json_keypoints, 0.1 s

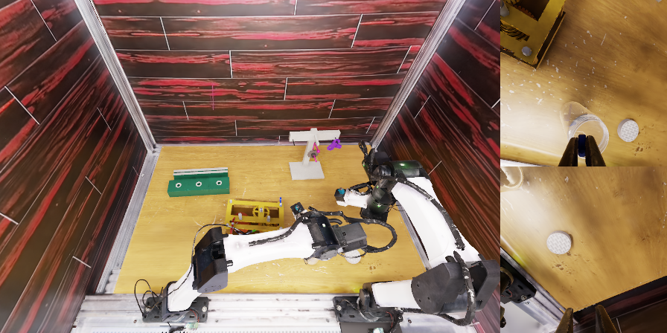R 218 -305 204, 1 -9 -100, 88 -47 5, 20. L 168 -123 173, 48 -9 -87, 36 -89 29, 5. Camera -124 62 885, 63 0 -77, 0 -100 -1
{"right": {"points": [216.5, -294.0, 323.8, 200.2, -295.2, 203.2, 235.2, -313.9, 205.2]}, "left": {"points": [110.1, -111.9, 277.2, 172.6, -134.3, 176.5, 163.7, -112.2, 169.1]}}

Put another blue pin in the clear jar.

{"right": {"points": [216.4, -294.0, 323.5, 199.9, -295.1, 203.0, 235.2, -313.9, 205.0]}, "left": {"points": [101.4, -129.7, 272.8, 169.0, -151.2, 175.5, 163.2, -133.0, 169.4]}}
